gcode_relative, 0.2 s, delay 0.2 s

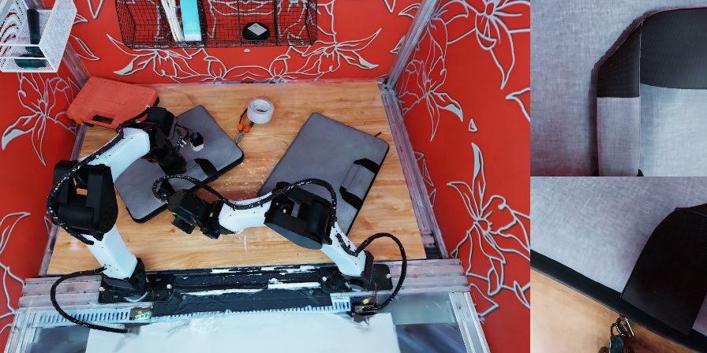R 223 205 19, 44 59 -67, 85 -51 11, 8. L 349 201 55, 14 -19 -97, -83 -56 0, 18. Camera -155 -31 916, 48 -3 -88, -5 -100 1

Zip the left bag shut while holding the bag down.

T1 G91 G1 X16.9 Y-25.5 Z-0.9 A-1.0 B-2.4 C-2.0 S0.0
T2 G91 G1 X1.1 Y1.7 Z0.0 A1.1 B-0.9 C-0.5 S0.0
